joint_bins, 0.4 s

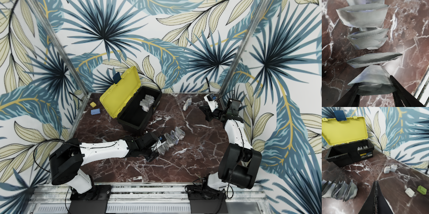R joints -20 85 61 -16 -54 -35, 401 -301 235, 69 62 -38, 67 -74 0, 0. L joints -60 94 56 -22 -2 -2, 199 -25 73, 25 -40 -88, -85 -53 0, 56. Camera -118 -58 894, 62 -1 -78, -1 -100 0

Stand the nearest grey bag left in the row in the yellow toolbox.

128 128 128 128 128 128 0 133 104 135 101 131 133 108
